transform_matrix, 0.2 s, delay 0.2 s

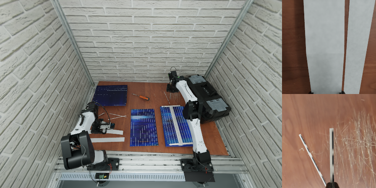R 570 -216 91, 37 -9 -93, -21 -98 1, 2. L 201 357 69, -1 0 -100, -100 -2 1, 29. Camera -122 63 878, 64 0 -77, 1 -100 0
right matrix: 0.905 -0.215 0.368 0.570 -0.195 -0.977 -0.090 -0.216 0.379 0.010 -0.925 0.091; gripper: 0.002
left matrix: 0.023 -1.000 -0.012 0.201 -1.000 -0.023 0.003 0.357 -0.004 0.012 -1.000 0.069; gripper: 0.029

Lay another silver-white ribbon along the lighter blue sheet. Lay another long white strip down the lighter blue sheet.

right matrix: 0.907 -0.212 0.363 0.568 -0.193 -0.977 -0.090 -0.213 0.374 0.011 -0.927 0.092; gripper: 0.000
left matrix: 0.057 -0.998 -0.015 0.201 -0.998 -0.057 0.002 0.353 -0.002 0.014 -1.000 0.070; gripper: 0.025
